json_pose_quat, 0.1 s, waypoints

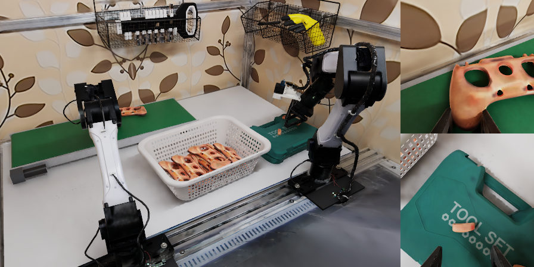R 197 -343 109, 39 35 -85, 67 -75 -1, 51. L 633 153 52, 78 -45 -43, -49 -87 1, 28. Camera -474 383 634, 74 -42 -52, -49 -87 -1
{"right": {"position": [0.197, -0.343, 0.109], "rotation": [0.101, -0.900, -0.341, -0.252], "gripper": 0.051}, "left": {"position": [0.633, 0.153, 0.052], "rotation": [0.138, 0.820, -0.212, 0.513], "gripper": 0.028}}

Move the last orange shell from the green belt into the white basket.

{"right": {"position": [0.196, -0.341, 0.109], "rotation": [0.153, -0.848, -0.349, -0.369], "gripper": 0.052}, "left": {"position": [0.633, 0.153, 0.053], "rotation": [0.141, 0.818, -0.217, 0.514], "gripper": 0.000}}
